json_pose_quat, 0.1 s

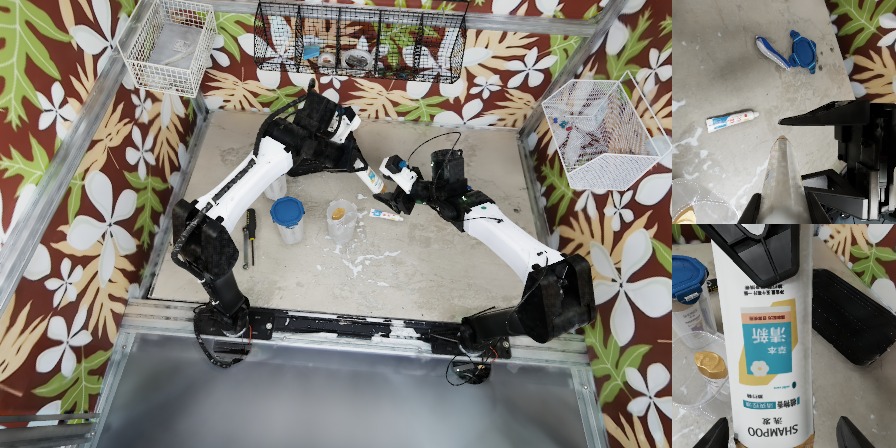R 328 -50 204, 39 79 -48, 92 -38 12, 62. L 340 12 268, 22 -71 -67, -38 -69 62, 24. Camera -178 43 944, 47 2 -88, 7 -100 2
{"right": {"position": [0.328, -0.050, 0.204], "rotation": [0.239, -0.697, -0.502, -0.453], "gripper": 0.062}, "left": {"position": [0.340, 0.012, 0.268], "rotation": [0.368, 0.903, -0.136, 0.177], "gripper": 0.024}}

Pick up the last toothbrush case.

{"right": {"position": [0.319, -0.092, 0.207], "rotation": [0.232, -0.726, -0.496, -0.416], "gripper": 0.058}, "left": {"position": [0.334, 0.017, 0.265], "rotation": [0.342, 0.909, -0.156, 0.180], "gripper": 0.019}}
